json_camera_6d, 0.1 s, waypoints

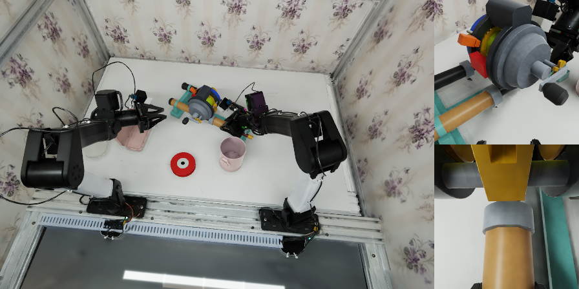R 32 -80 945, -68 2 73, 47 -75 47, 33. L -203 -113 851, 89 -19 41, 38 80 -46, 29. Camera 839, 2 -50 -87
{"right": {"position": [0.032, -0.080, 0.945], "rotation": [-0.556, -0.664, -0.500, 0.472, -0.748, 0.467], "gripper": 0.033}, "left": {"position": [-0.203, -0.113, 0.851], "rotation": [0.244, -0.567, -0.787, 0.381, 0.802, -0.460], "gripper": 0.029}}

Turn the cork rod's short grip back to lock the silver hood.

{"right": {"position": [0.032, -0.079, 0.942], "rotation": [-0.587, -0.634, -0.503, 0.466, -0.773, 0.430], "gripper": 0.046}, "left": {"position": [-0.203, -0.113, 0.851], "rotation": [0.242, -0.574, -0.782, 0.378, 0.798, -0.468], "gripper": 0.028}}
